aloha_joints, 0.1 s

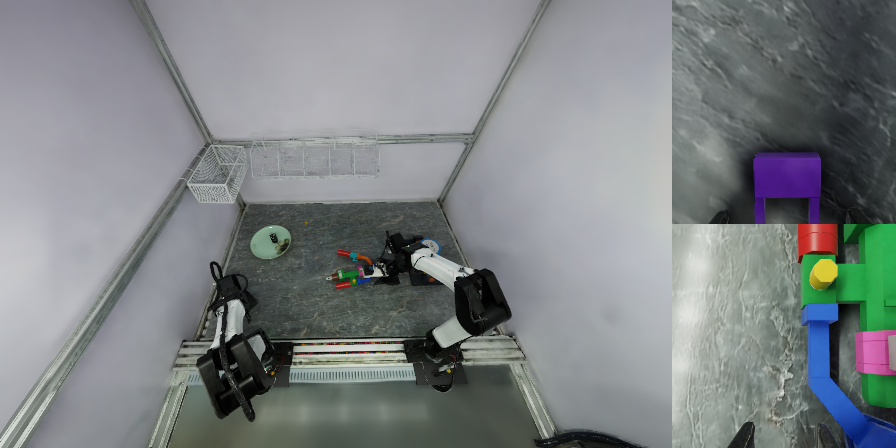R joints 20 91 55 -46 -29 -76, 246 -124 65, -4 51 -86, 99 13 4, 29. L joints 30 59 23 -34 -8 -21, 159 419 17, 22 27 -94, 79 -62 0, 51. Camera -108 38 889, 62 0 -78, -2 -100 -1
[0.531, 1.027, 0.396, -0.594, -0.132, -0.364, 0.55, 0.353, 1.582, 0.962, -0.802, -0.508, -1.330, 0.30]

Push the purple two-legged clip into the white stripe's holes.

[0.528, 1.029, 0.390, -0.589, -0.129, -0.357, 0.55, 0.353, 1.582, 0.962, -0.802, -0.508, -1.330, 0.31]
